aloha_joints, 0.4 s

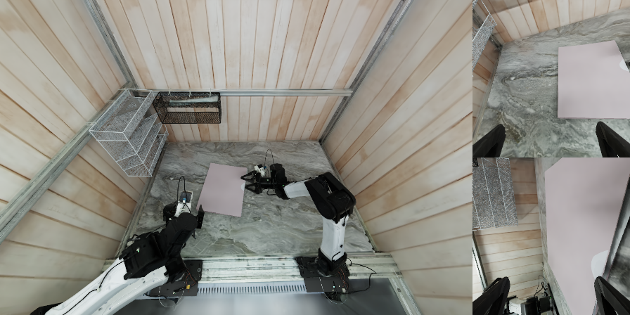R joints 24 119 54 38 -51 69, 375 4 70, 21 94 -28, -6 -27 -96, 90. L joints -53 29 38 -52 -45 -19, 194 246 210, 87 1 -49, -11 -97 -21, 93. Camera -50 62 802, 63 -1 -77, -2 -100 0
[-0.920, 0.510, 0.670, -0.913, -0.787, -0.330, 0.99, 0.425, 2.073, 0.938, 0.665, -0.883, 1.196, 0.96]

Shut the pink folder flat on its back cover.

[-0.920, 0.510, 0.670, -0.913, -0.790, -0.330, 1.00, 0.358, 1.936, 0.902, 0.488, -0.993, 1.104, 0.96]
